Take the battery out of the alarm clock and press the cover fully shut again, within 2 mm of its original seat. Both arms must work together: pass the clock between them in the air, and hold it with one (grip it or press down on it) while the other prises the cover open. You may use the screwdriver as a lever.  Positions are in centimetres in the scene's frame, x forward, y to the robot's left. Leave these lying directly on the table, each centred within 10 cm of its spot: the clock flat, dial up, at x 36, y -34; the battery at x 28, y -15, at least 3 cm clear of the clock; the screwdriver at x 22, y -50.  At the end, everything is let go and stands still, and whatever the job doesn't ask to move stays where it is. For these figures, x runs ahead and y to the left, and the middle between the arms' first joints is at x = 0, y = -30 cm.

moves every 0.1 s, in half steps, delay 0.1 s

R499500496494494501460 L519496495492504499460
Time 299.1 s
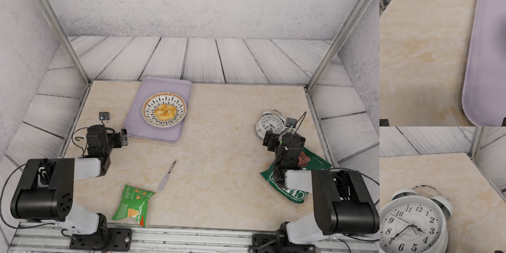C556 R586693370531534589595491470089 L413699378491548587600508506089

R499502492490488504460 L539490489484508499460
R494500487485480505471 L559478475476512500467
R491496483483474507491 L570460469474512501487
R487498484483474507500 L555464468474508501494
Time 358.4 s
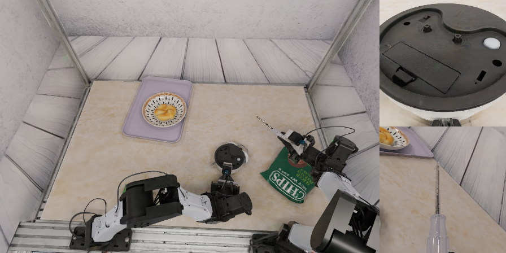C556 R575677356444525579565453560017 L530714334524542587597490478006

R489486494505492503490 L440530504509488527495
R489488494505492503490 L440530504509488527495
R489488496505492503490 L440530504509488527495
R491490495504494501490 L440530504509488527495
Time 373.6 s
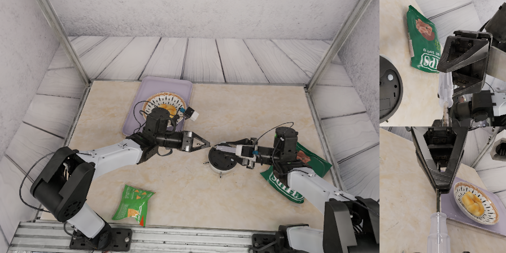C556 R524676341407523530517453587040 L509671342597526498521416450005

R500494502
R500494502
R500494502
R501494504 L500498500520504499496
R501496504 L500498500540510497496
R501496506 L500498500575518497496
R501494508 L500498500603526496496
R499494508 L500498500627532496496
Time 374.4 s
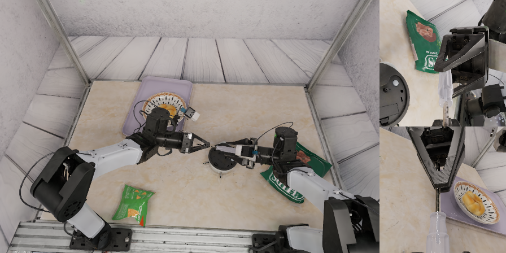C556 R524677342407523530517454587040 L509671342597526498517432429005

R499492508 L500498500641536495496
R500490510 L500498500649536494496
R500488510 L500498500654538495496
R500488510 L500498500652538496496
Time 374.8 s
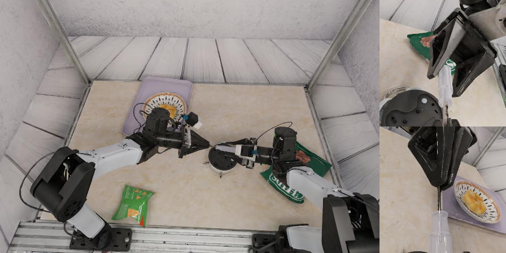C556 R524678342407523530517454587040 L509671342597525498500493400005

R501486508 L500498500647536494496
R501486508 L500498500625530496496
R501486506 L500498500605526496496
R501488506 L500498500569516498496
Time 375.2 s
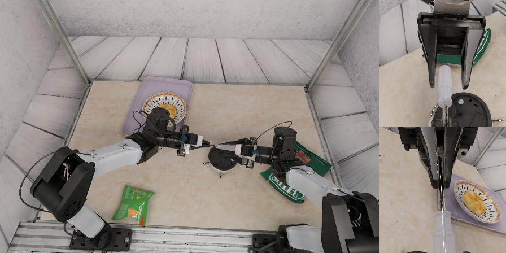C556 R524678342407523530517454587040 L509671342597525498485553417004

R501488506 L500498500540510497496
R501488506 L500498500520504499496
R501488506 L500498500510502498496
R501488506
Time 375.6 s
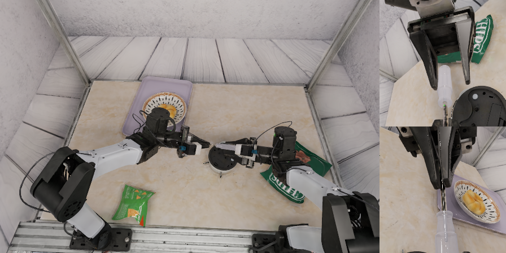C556 R524678342407523530517454587040 L509671342597525498481566427004

R501488506
R501488506
R500492502
hold
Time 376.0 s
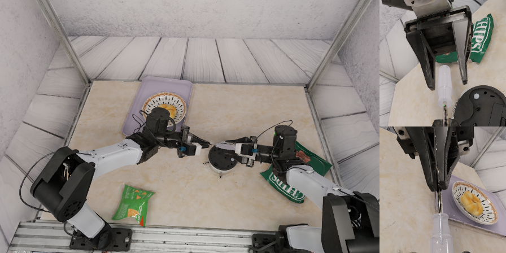C556 R524676343407522530517453587040 L509670343597525498481567428004

hold
hold
hold
L498504498
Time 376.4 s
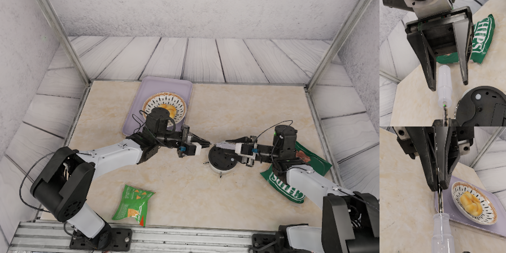C556 R524676343407522530517453587040 L510670343597524499482568429004

L498504498
R500498498500498500461
R500500500500500500461
R498500498498500500483
R500502498498500500484
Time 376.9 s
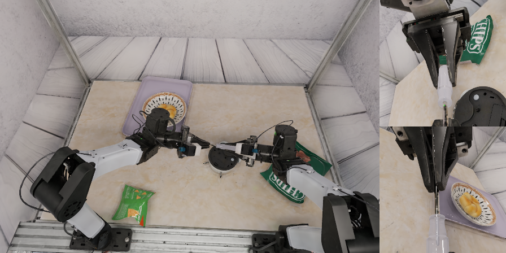C556 R524676343407522530517452586018 L509670342597525498481567428004

R500502498498500500484
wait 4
L500500502500500500540
L500500502500500500540
L500500500500500500527
hold
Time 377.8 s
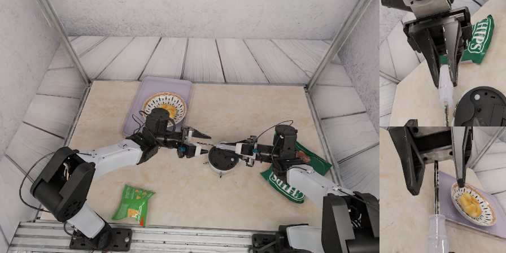C556 R524676343407522530517452586018 L509670342597524498482568429043

hold
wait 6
L480498500
L458494503498502502500
L433484502
